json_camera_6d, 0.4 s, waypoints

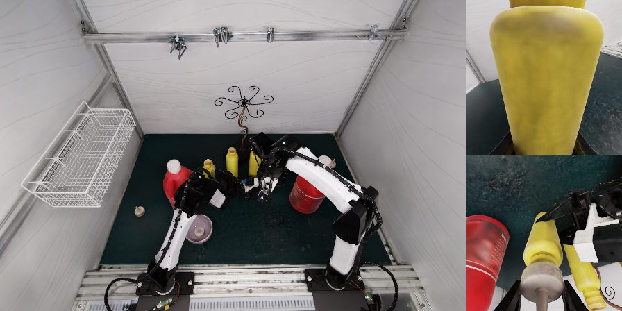R 145 89 796, 6 41 91, -90 -37 23, 42. L 142 147 919, 100 0 -3, -1 91 -40, 48. Camera 880, 0 -64 -76
{"right": {"position": [0.145, 0.089, 0.796], "rotation": [-0.430, 0.834, -0.345, -0.901, -0.371, 0.226], "gripper": 0.042}, "left": {"position": [0.142, 0.147, 0.919], "rotation": [-0.033, -0.405, -0.914, -0.010, 0.914, -0.405], "gripper": 0.048}}

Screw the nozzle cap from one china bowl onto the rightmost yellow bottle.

{"right": {"position": [0.147, 0.091, 0.802], "rotation": [-0.657, 0.699, -0.282, -0.753, -0.589, 0.294], "gripper": 0.039}, "left": {"position": [0.142, 0.147, 0.919], "rotation": [-0.033, -0.406, -0.913, -0.010, 0.914, -0.406], "gripper": 0.043}}
